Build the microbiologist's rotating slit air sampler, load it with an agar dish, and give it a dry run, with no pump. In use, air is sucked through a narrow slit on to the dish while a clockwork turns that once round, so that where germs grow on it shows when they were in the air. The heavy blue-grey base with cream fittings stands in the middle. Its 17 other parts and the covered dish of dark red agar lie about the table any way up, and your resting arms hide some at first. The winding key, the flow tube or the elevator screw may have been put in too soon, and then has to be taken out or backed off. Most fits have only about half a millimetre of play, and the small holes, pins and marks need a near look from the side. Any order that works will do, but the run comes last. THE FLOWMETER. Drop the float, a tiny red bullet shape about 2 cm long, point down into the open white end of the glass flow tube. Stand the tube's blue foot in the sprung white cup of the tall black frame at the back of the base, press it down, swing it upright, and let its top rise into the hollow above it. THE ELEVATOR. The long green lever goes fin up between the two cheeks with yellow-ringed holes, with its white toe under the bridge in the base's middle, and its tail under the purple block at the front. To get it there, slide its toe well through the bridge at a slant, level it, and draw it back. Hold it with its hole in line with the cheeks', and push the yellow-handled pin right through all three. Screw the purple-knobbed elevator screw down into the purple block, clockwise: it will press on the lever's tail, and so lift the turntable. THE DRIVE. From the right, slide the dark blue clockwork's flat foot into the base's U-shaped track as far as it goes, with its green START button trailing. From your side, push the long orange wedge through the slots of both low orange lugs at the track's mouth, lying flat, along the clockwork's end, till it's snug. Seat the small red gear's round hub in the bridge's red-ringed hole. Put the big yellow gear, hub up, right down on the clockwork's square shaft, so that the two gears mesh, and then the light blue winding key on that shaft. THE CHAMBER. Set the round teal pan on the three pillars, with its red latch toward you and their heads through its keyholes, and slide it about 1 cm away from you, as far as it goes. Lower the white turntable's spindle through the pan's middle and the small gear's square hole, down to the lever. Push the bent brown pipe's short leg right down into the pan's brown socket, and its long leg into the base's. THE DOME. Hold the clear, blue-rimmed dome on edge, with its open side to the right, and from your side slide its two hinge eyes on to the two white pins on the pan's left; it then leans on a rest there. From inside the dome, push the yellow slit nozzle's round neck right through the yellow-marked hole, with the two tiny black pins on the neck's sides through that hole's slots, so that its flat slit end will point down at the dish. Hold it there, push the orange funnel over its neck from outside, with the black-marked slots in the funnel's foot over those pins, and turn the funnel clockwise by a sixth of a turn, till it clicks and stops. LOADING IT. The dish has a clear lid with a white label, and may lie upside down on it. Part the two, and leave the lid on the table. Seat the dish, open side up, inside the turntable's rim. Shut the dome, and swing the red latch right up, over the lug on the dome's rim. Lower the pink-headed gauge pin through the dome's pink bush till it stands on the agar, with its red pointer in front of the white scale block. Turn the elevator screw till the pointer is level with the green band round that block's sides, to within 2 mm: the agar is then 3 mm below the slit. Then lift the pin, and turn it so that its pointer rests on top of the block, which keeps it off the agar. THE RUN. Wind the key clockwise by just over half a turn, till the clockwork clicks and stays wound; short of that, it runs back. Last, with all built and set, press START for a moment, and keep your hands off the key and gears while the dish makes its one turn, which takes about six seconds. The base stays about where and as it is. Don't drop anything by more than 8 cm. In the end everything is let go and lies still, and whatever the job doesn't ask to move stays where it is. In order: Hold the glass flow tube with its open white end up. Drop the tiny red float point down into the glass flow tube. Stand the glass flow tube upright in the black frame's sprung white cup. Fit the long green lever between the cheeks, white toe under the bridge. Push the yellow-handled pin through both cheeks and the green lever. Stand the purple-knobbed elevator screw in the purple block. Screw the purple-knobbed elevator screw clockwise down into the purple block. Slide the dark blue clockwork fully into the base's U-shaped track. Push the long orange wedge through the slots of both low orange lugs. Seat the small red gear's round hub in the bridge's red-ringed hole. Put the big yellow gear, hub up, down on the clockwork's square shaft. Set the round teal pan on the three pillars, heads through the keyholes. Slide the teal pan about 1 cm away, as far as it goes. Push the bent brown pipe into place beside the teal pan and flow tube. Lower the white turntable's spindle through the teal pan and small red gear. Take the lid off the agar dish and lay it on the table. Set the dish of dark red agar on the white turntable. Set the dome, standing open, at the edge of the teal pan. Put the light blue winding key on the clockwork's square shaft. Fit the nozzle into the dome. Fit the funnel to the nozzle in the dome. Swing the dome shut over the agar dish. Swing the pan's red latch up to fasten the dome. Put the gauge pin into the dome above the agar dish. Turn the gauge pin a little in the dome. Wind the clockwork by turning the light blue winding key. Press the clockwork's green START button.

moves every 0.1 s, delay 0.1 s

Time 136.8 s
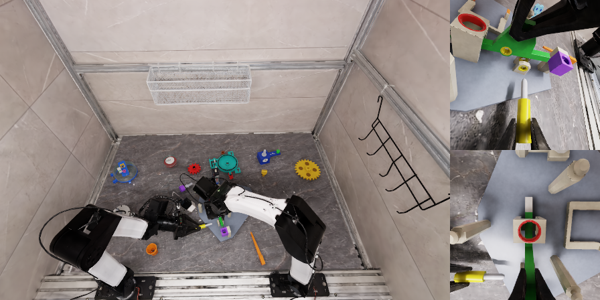C550 R493708337491596527595500531010 L474716322590544502526450417013

R501498496505501502490
R501497496502501502490
R501497496
R501497496
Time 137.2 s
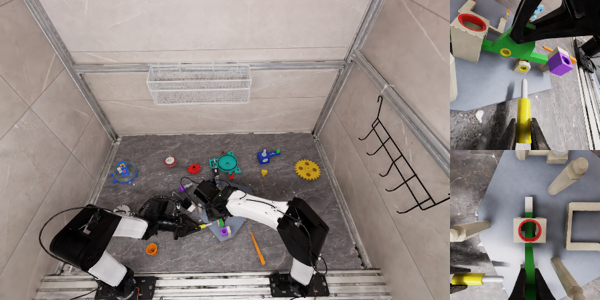C550 R493708337490595531595500531010 L474716322590544502526450417013

R502497496
R502497496
R501497497
R500497499
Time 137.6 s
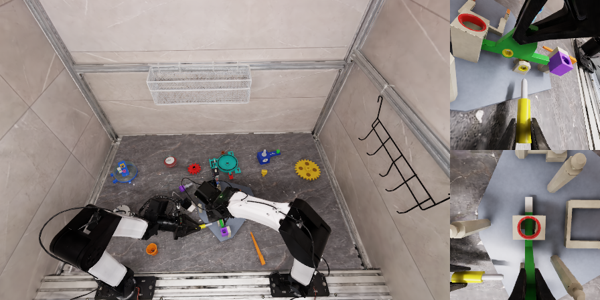C550 R493708336489594532595500530010 L474716322590544502526450417013

R500498500
hold
hold
hold
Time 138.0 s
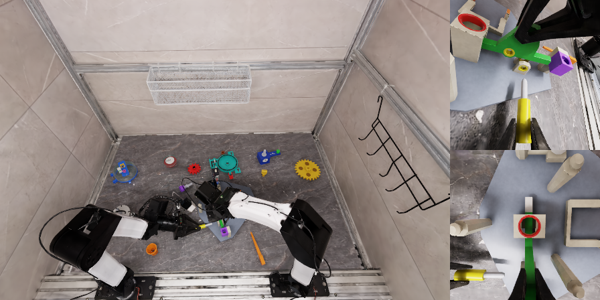C550 R493708336489594532595501530010 L474716322590544502526450417013

hold
R500501500501500500490
R500502499502500500490
R500503498506500501490
R499504498509501503490
R500505499510501503490
R500505501510501503490
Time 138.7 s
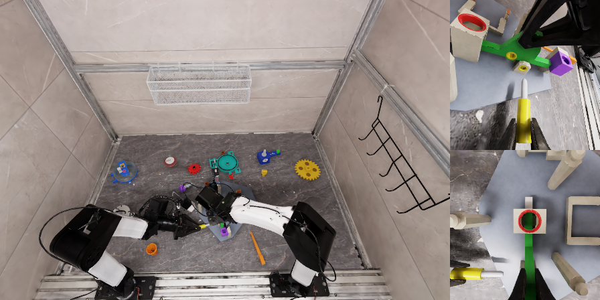C550 R494709334488592537595501531010 L474716322590544502526450417013

R499504503510501503490
R499504503509501503490
R499504503508501502490
R499503503506501502490
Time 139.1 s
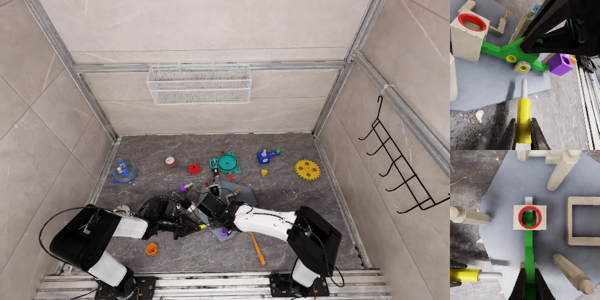C550 R494710334485588545595501531010 L474716322590544502526450417013

R500502500504501501490
R501501497
R501501497
R502501496
